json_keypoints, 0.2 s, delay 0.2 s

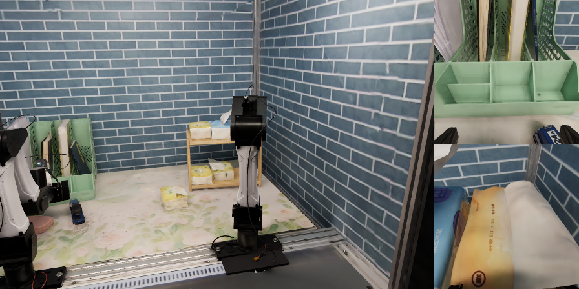R 430 -445 250, 91 -19 -38, -20 -98 1, 69. L 367 314 105, 97 7 -22, 8 -100 1, 93. Camera -765 -41 581, 93 -21 -30, -23 -97 -1
{"right": {"points": [321.2, -422.6, 294.9, 438.9, -401.2, 249.4, 421.3, -488.5, 249.9]}, "left": {"points": [250.1, 305.5, 131.2, 371.1, 257.8, 105.6, 362.6, 370.3, 104.5]}}

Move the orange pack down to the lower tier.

{"right": {"points": [315.1, -420.4, 313.2, 431.1, -409.8, 269.0, 417.7, -475.6, 268.9]}}
